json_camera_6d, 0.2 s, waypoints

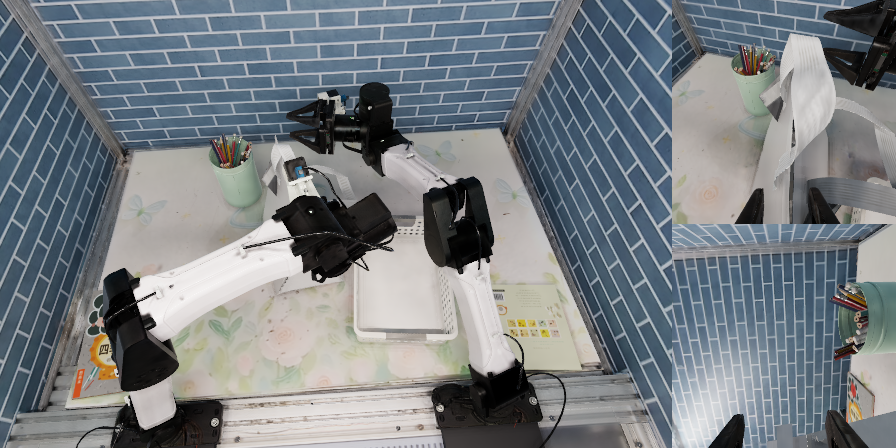R -91 -214 861, -99 -7 8, 3 57 82, 50. L -65 -29 709, -34 -40 85, 92 -32 21, 28. Camera 860, -1 -55 -83
{"right": {"position": [-0.091, -0.214, 0.861], "rotation": [0.101, -0.819, 0.565, 0.026, 0.570, 0.821], "gripper": 0.050}, "left": {"position": [-0.065, -0.029, 0.709], "rotation": [-0.188, -0.857, -0.481, 0.923, -0.321, 0.212], "gripper": 0.028}}

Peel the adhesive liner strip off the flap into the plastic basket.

{"right": {"position": [-0.091, -0.214, 0.861], "rotation": [0.101, -0.819, 0.564, 0.025, 0.569, 0.822], "gripper": 0.051}, "left": {"position": [-0.063, -0.029, 0.709], "rotation": [-0.188, -0.856, -0.481, 0.923, -0.322, 0.212], "gripper": 0.014}}
